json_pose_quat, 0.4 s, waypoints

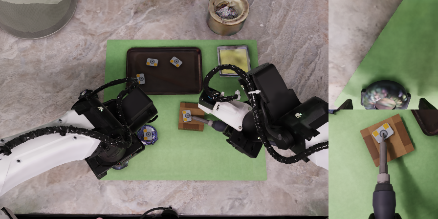R 222 -122 76, 20 36 -91, 88 -47 1, 18. L 174 113 24, 0 0 -100, 57 -82 1, 67. Camera 0 5 859, 32 1 -95, 0 -100 -1
{"right": {"position": [0.222, -0.122, 0.076], "rotation": [0.104, -0.839, -0.503, -0.180], "gripper": 0.018}, "left": {"position": [0.174, 0.113, 0.024], "rotation": [0.003, 0.954, 0.298, 0.000], "gripper": 0.067}}

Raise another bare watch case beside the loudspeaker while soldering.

{"right": {"position": [0.222, -0.122, 0.072], "rotation": [0.104, -0.841, -0.503, -0.173], "gripper": 0.000}, "left": {"position": [0.174, 0.112, 0.019], "rotation": [-0.003, 0.955, 0.297, -0.002], "gripper": 0.068}}
